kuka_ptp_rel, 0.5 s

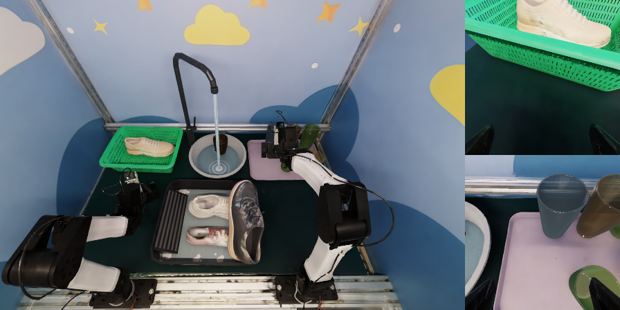R joints 8 105 77 -16 4 4, 506 -253 154, 74 2 -67, 2 -100 0, 95. L joints -3 89 21 37 -18 -11, 365 335 57, 84 26 -47, 30 -95 2, 96. Camera -59 -40 794, 63 -3 -77, -2 -100 2

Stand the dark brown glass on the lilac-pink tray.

R: PTP_REL {A1 5.44, A2 6.10, A3 8.80, A4 -2.68, A5 -0.35, A6 -0.36}
R: GRIP(96.0)
